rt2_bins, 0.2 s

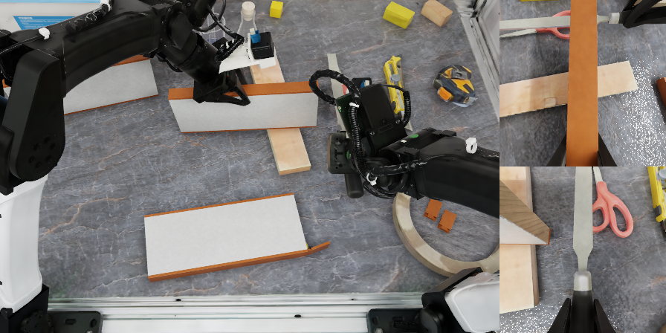R 301 -197 64, 61 1 -79, 2 -100 0, 20. L 383 -12 109, 0 -63 -78, -100 1 -1, 22. Camera -119 -8 727, 50 -2 -87, -1 -100 2

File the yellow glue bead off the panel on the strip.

0 128 128 128 128 129 128 255 128 128 128 128 128 128 255
